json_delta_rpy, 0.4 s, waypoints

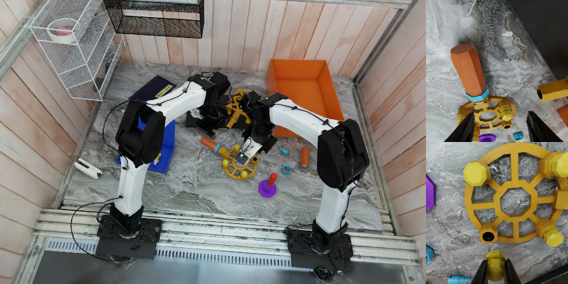R 288 -94 76, -2 3 -100, 58 81 1, 18. L 353 48 88, 3 -23 -97, 80 -58 16, 51. Camera -186 33 894, 52 3 -85, 7 -100 1

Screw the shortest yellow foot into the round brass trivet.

{"right": {"position": {"x": -3.8, "y": -7.0, "z": -2.8}, "rotation": {"roll": -2.3, "pitch": -0.4, "yaw": 4.6}, "grip": 0.13}, "left": {"position": {"x": -16.3, "y": 18.3, "z": -22.7}, "rotation": {"roll": 4.9, "pitch": 6.1, "yaw": 4.5}, "grip": 0.58}}
